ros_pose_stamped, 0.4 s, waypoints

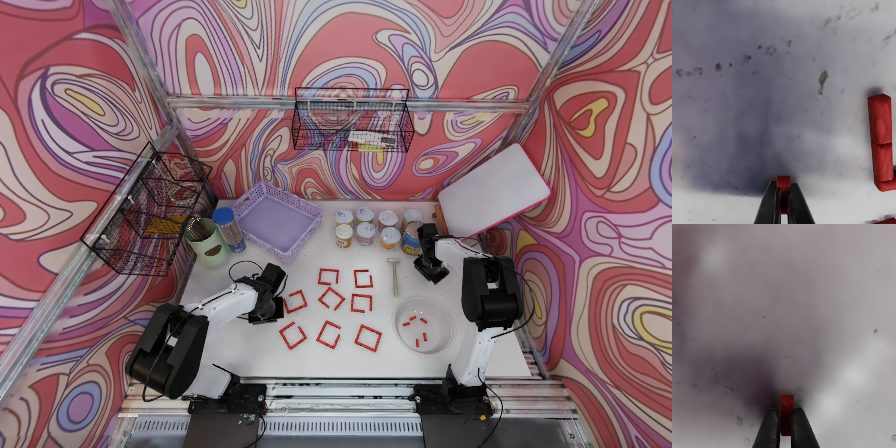R 374 -321 16, 13 -23 -97, -83 -56 2, 6. L 225 223 14, 11 2 -99, 16 -99 -1, 6. Camera -101 17 896, 63 0 -78, 0 -100 1
right_pose: {position: {x: 0.3736, y: -0.3210, z: 0.0157}, orientation: {x: 0.878, y: -0.461, z: 0.110, w: 0.072}}
right_gripper: {position: 0.0057}
left_pose: {position: {x: 0.2252, y: 0.2227, z: 0.0137}, orientation: {x: -0.995, y: -0.081, z: -0.055, w: 0.007}}
left_gripper: {position: 0.0060}

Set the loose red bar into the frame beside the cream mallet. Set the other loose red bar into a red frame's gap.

right_pose: {position: {x: 0.3751, y: -0.3182, z: 0.0410}, orientation: {x: 0.886, y: -0.445, z: 0.114, w: 0.068}}
right_gripper: {position: 0.0000}
left_pose: {position: {x: 0.2260, y: 0.2223, z: 0.0261}, orientation: {x: -0.998, y: -0.014, z: -0.055, w: 0.004}}
left_gripper: {position: 0.0000}
